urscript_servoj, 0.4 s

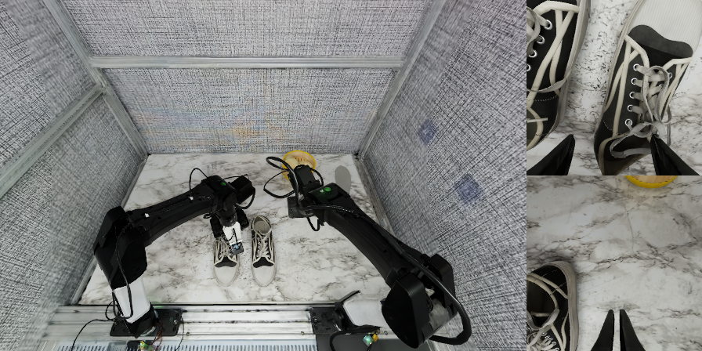R joints 25 82 67 -49 8 19, 315 -181 165, 44 6 -90, 8 -100 -2, 4. L joints -43 110 89 -70 2 116, 256 55 107, -3 -2 -100, -36 93 -1, 69. Camera -59 -53 800, 64 -1 -77, -1 -100 0
servoj([0.4389, 1.4266, 1.1621, -0.8601, 0.1371, 0.3340]) # right
rq_move(245) # right
servoj([-0.7501, 1.9115, 1.5575, -1.2255, 0.0392, 2.0221]) # left
rq_move(61) # left

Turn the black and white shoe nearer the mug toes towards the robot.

servoj([0.6152, 1.5929, 1.3560, -1.0450, 0.1749, 0.5480]) # right
rq_move(246) # right
servoj([-0.8901, 1.7159, 1.3354, -1.2134, 0.0070, 2.0148]) # left
rq_move(19) # left
